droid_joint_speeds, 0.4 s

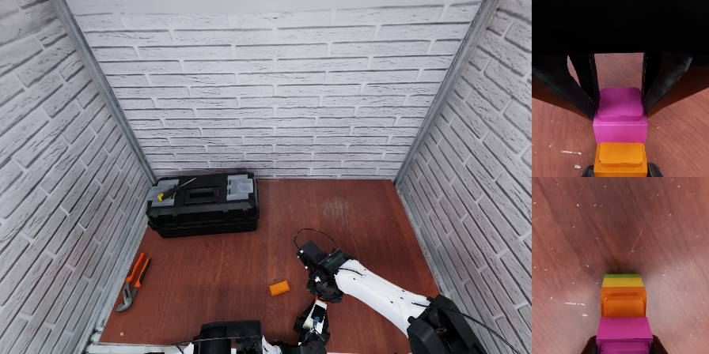R joints 37 88 57 -54 9 62, 234 -167 63, 14 -9 -99, -44 -90 2, 31. L joints -83 133 58 57 -57 -14, 197 -150 32, 89 -40 -20, -41 -91 -2, 30. Camera -53 -12 891, 69 4 -72, 3 -100 -3

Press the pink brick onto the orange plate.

[0.01, -0.02, -0.12, 0.10, 0.00, 0.01, 1.00, 0.00, 0.00, 0.00, 0.00, 0.00, 0.00, 1.00]
